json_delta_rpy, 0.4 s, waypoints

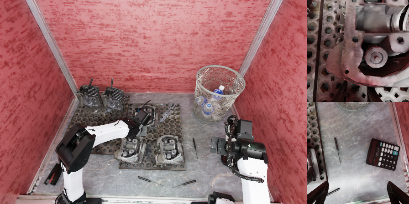R 214 -345 204, 47 -9 -88, -18 -98 1, 90. L 387 63 67, 57 1 -82, -3 -100 -3, 27. Camera -134 -41 882, 67 2 -74, 3 -100 0

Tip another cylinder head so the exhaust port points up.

{"right": {"position": {"x": -1.0, "y": 0.5, "z": -1.1}, "rotation": {"roll": 0.0, "pitch": 0.1, "yaw": 0.0}}, "left": {"position": {"x": 8.2, "y": -2.0, "z": 5.8}, "rotation": {"roll": -1.2, "pitch": -0.2, "yaw": -0.8}}}
